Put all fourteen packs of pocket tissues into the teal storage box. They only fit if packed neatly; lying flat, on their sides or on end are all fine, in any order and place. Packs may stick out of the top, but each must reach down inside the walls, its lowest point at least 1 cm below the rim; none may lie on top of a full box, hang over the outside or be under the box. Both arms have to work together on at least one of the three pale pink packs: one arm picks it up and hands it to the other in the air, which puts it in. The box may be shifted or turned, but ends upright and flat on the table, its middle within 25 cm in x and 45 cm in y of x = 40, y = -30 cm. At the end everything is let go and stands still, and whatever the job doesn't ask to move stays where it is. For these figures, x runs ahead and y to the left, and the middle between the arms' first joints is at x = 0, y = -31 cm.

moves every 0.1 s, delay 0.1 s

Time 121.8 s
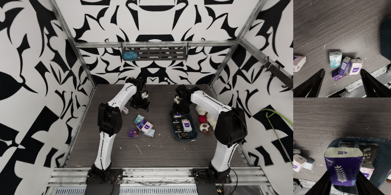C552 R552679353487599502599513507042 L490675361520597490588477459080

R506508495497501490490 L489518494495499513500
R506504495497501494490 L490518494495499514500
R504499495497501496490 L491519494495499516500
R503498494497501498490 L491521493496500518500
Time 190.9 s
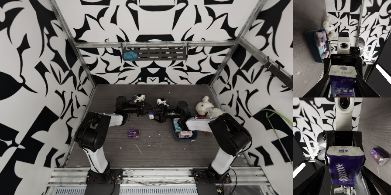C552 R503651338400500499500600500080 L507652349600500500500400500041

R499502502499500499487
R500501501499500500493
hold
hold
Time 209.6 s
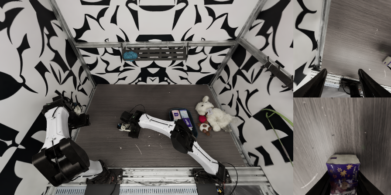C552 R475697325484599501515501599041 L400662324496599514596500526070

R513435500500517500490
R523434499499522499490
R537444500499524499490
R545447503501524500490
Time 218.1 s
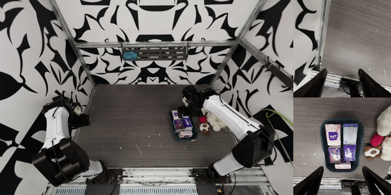C552 R561661340499599513600500508086 L400662324496599514596500526070

R500498500
R500498500
hold
hold
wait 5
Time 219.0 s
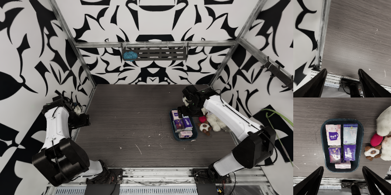C552 R561661340499599513600500508086 L400662324496599514596500526070

hold
hold
hold
hold
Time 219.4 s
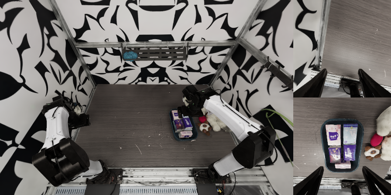C552 R561661340499599513600500508086 L400662324496599514596500526070

hold
hold
hold
hold
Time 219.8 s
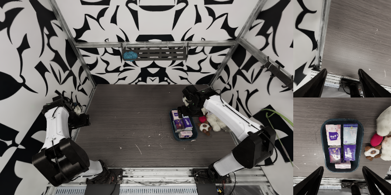C552 R561661340499599513600500508086 L400662324496599514596500526070

hold
hold
hold
hold
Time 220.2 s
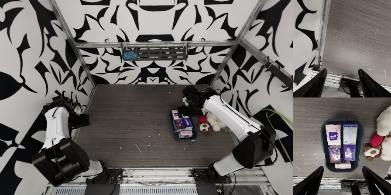C552 R561661340499599513600500508086 L400662324496599514596500526070

done
